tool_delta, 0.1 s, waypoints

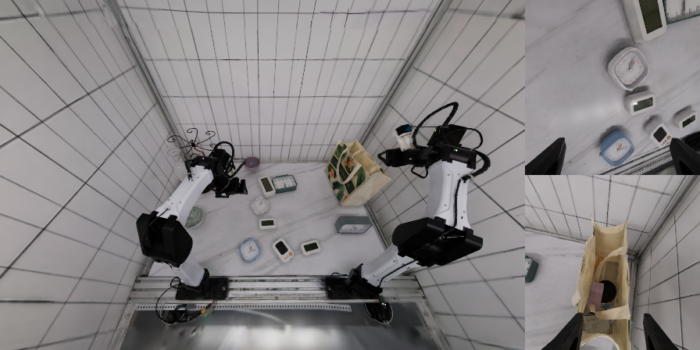R 530 441 491, -7 61 79, 98 -11 18, 55. L -119 597 394, 35 93 13, 93 -35 -6, 92. Camera 800, 0 76 65, 100 0 0

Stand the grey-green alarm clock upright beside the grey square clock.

R510451504499501502514 L499500499500500500501
